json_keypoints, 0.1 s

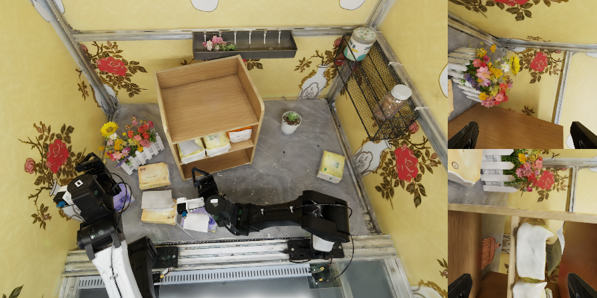R 236 117 195, 86 48 -18, 14 11 98, 88. L 225 400 333, 86 37 -36, 33 14 93, 88. Camera -107 47 977, 51 -3 -86, -5 -100 0
{"right": {"points": [133.2, 59.8, 216.9, 228.4, 111.3, 142.2, 244.0, 123.4, 248.3]}, "left": {"points": [121.7, 356.2, 376.0, 242.5, 407.9, 383.8, 207.0, 392.4, 282.5]}}

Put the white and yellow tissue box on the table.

{"right": {"points": [133.9, 60.4, 219.0, 231.5, 110.1, 145.8, 246.4, 119.7, 253.1]}, "left": {"points": [121.7, 356.0, 375.8, 242.6, 407.7, 384.0, 207.2, 392.2, 282.3]}}
